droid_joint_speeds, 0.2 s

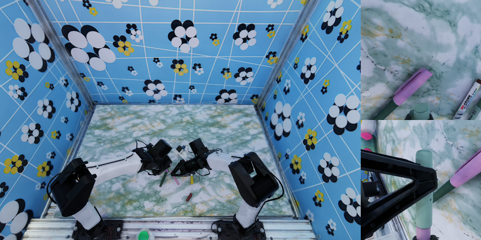R joints 31 101 49 -13 -53 21, 227 -15 63, -18 82 -54, 27 -49 -83, 10. L joints -46 97 60 -27 -2 -80, 271 25 63, 30 -29 -91, 49 -77 41, 17. Camera -100 -45 895, 62 0 -78, 1 -100 0

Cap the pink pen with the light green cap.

[0.00, 0.00, 0.00, 0.01, 0.00, 0.01, 1.00, 0.11, 0.01, 0.03, 0.02, -0.01, 0.13, 1.00]
